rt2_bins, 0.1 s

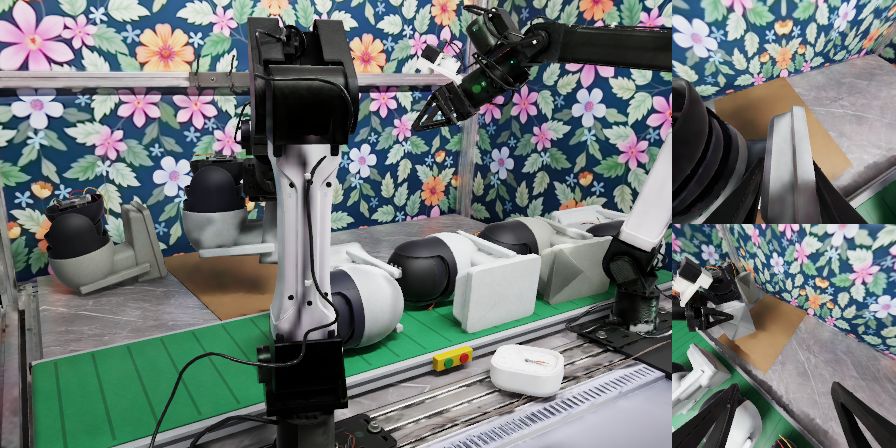R 350 -147 317, 67 47 -57, 58 -82 0, 95. L 427 127 196, 74 -38 -55, -45 -89 1, 40. Camera -436 544 411, 81 -51 -27, -53 -85 1

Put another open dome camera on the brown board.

0 128 128 128 128 128 128 0 126 111 124 127 129 122 255
